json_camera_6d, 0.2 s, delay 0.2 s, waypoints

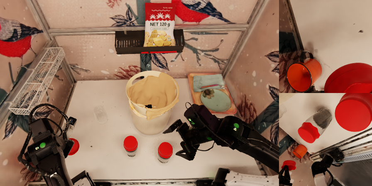R 132 200 635, -59 42 69, 51 85 -8, 93. L -333 224 687, -20 25 95, 90 43 8, 4. Camera 876, -2 -64 -77
{"right": {"position": [0.132, 0.200, 0.635], "rotation": [0.625, -0.307, 0.718, 0.514, 0.854, -0.083], "gripper": 0.093}, "left": {"position": [-0.333, 0.224, 0.687], "rotation": [0.390, -0.867, 0.309, 0.899, 0.432, 0.078], "gripper": 0.004}}

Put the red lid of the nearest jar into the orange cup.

{"right": {"position": [0.134, 0.207, 0.655], "rotation": [0.727, -0.363, 0.583, 0.575, 0.786, -0.228], "gripper": 0.094}, "left": {"position": [-0.400, 0.245, 0.702], "rotation": [0.402, -0.794, 0.456, 0.870, 0.487, 0.081], "gripper": 0.000}}
